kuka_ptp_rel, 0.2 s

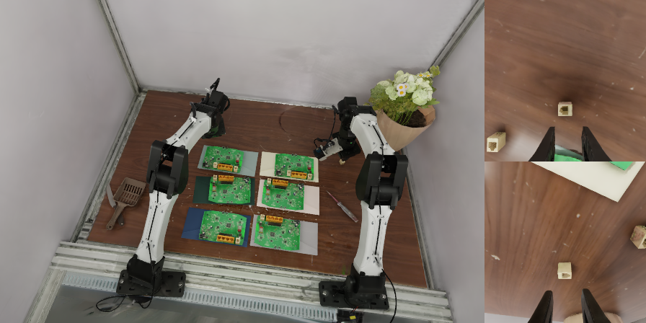R joints 1 135 121 -69 12 -107, 478 -324 53, 5 -18 -98, 95 30 -1, 28. L joints -17 141 124 -50 -15 -29, 559 186 45, 42 13 -90, 27 -96 -1, 28. Camera -149 36 959, 54 2 -84, 5 -100 2

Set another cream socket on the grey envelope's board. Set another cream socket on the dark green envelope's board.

R: PTP_REL {A1 0.04, A2 0.02, A3 0.13, A4 -0.13, A5 0.01, A6 0.03}
R: GRIP(28.6)
L: PTP_REL {A1 0.06, A2 0.09, A3 0.25, A4 -0.13, A5 0.01, A6 0.04}
L: GRIP(28.4)
